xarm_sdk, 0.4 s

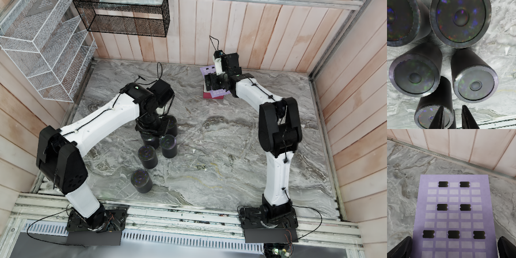R 558 -143 115, 69 22 -69, 29 -96 -2, 91. L 271 93 139, 6 -6 -100, -25 -97 5, 19. Camera -120 -24 871, 49 -2 -87, -2 -100 1
right.set_servo_cartesian([557.9, -143.1, 115.0, -178.3, -46.6, 15.7])
right.set_gripper_position(828)
left.set_servo_cartesian([270.7, 93.2, 139.0, 177.4, -4.3, -14.5])
left.set_gripper_position(173)

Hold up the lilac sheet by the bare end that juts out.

right.set_servo_cartesian([555.8, -156.7, 70.5, -179.3, -42.8, 14.1])
right.set_gripper_position(722)
left.set_servo_cartesian([270.8, 93.1, 139.1, 177.5, -4.2, -14.4])
left.set_gripper_position(169)
